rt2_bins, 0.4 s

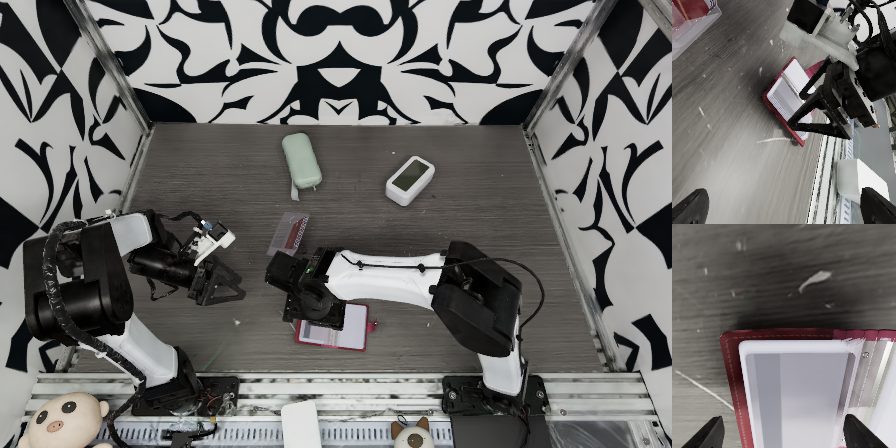R 151 59 32, 0 11 -99, -12 -99 -11, 71. L 197 215 98, -11 -88 -47, -62 -31 72, 90. Camera -93 18 839, 51 -1 -86, 0 -100 1

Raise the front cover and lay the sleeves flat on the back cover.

0 127 129 129 128 128 128 57 128 128 128 128 128 128 0
